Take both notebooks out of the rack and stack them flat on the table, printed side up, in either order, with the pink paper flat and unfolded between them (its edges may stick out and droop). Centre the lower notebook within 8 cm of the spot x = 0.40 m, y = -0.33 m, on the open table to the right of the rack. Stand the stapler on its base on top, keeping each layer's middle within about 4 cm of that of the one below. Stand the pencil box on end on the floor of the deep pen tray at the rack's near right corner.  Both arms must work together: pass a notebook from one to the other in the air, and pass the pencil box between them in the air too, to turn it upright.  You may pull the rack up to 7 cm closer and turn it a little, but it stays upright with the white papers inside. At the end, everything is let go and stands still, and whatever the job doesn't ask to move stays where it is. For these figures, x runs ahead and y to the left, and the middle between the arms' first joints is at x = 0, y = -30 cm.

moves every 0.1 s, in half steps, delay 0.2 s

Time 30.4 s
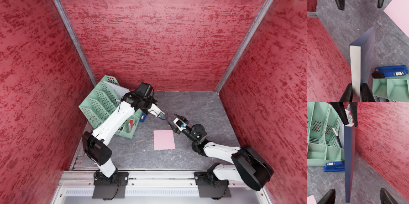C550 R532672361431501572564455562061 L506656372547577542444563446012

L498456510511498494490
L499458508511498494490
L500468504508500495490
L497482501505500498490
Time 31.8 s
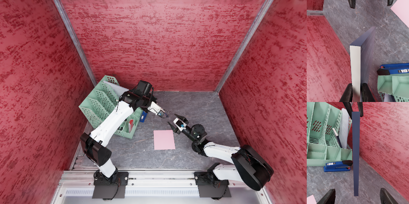C550 R532672361431501572564455562061 L506651373549574546446567450012

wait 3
R493500508
R483500515
R465500534499498502500
R449494549500496504500
R442486555503496508500
R442482550505498508500
R457480539503500508500
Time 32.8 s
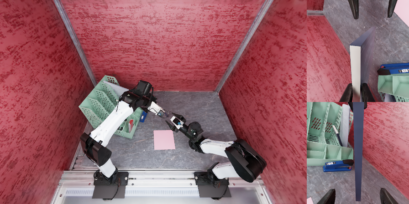C550 R526674367430504571562455564061 L506651373549574547446568450012

R469482531503500508500
R484484519502502507500
R490492513500502506500
R495494509
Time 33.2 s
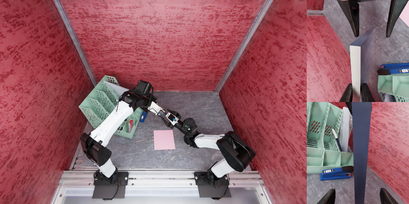C550 R521673372429501570562455564061 L506651373549574547446568450012

R495494509
R495494509
R495494509
R495494507500502504460
R498494506501502503460
